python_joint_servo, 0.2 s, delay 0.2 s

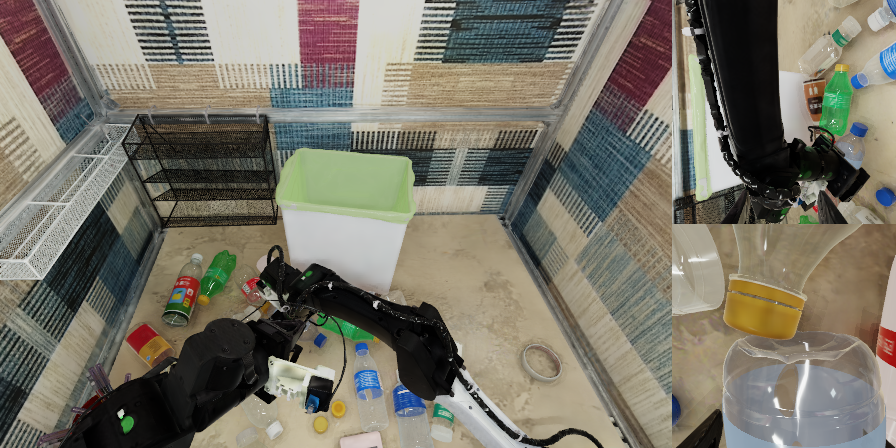R joints 51 151 138 -58 1 2, 370 143 20, 21 24 -95, 75 -66 -1, 77. L joints -52 45 54 -38 -10 74, 196 105 285, 66 -57 -49, -49 17 -85, 40. Camera -64 62 804, 70 -5 -71, -5 -100 1
right.servo_j([0.895, 2.629, 2.412, -1.014, 0.021, 0.030])
right.gripper.move(0.077)
left.servo_j([-0.908, 0.788, 0.939, -0.659, -0.177, 1.291])
left.gripper.move(0.040)

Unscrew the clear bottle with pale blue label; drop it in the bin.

right.servo_j([0.897, 2.626, 2.413, -1.005, 0.028, 0.035])
left.gripper.move(0.041)
